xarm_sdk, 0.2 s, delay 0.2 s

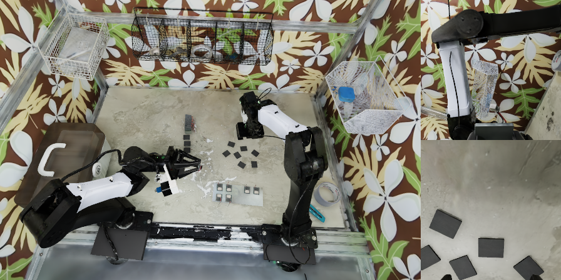R 380 -135 80, 15 6 -99, 21 -98 -3, 54. L 139 43 273, 0 -99 17, -26 -16 -95, 22. Camera -169 -16 926, 52 3 -85, 9 -100 2
right.set_servo_cartesian([379.7, -135.1, 79.9, -178.4, -9.3, 12.1])
right.set_gripper_position(505)
left.set_servo_cartesian([138.7, 43.0, 273.5, -80.0, -15.1, 177.5])
left.set_gripper_position(206)

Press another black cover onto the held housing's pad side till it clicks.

right.set_servo_cartesian([376.4, -132.7, 51.5, -179.2, -5.1, 12.1])
right.set_gripper_position(426)
left.set_servo_cartesian([138.5, 42.9, 273.2, -80.0, -15.1, 177.5])
left.set_gripper_position(78)
